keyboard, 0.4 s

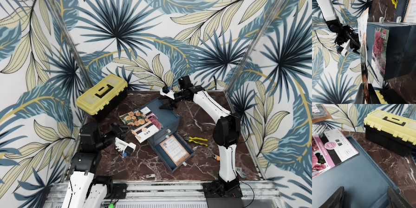R 37 658 540, -89 46 -2, -5 -6 100, 68. L -114 591 333, 72 26 64, -20 96 -17, 3. Camera 894, 1 78 63, 100 -1 0

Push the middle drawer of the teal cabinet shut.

R> r2 w1 i1 L> x3
